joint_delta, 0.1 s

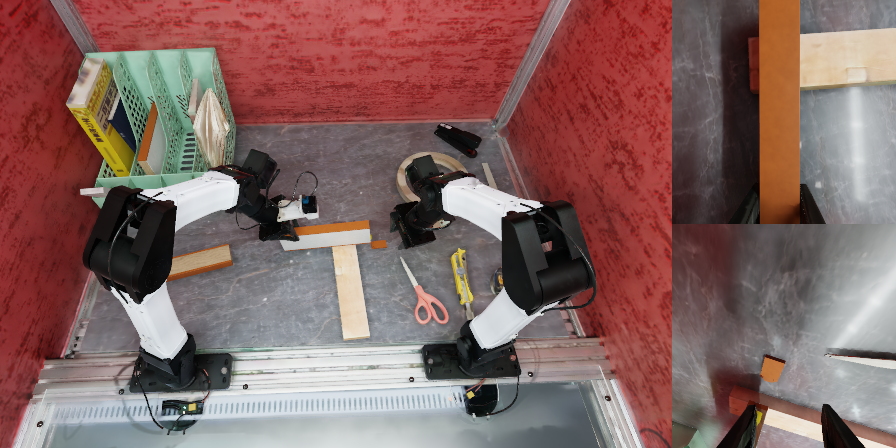R joints 16 92 56 -43 -15 88, 282 -181 66, 10 29 -95, -93 -31 -19, 40. L joints -25 104 67 -38 29 60, 302 72 73, -1 -53 -85, -100 0 1, 22. Camera -164 -1 848, 53 -3 -85, -4 -100 1

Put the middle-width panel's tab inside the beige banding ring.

R513550559465479588499 L500500500500500500478
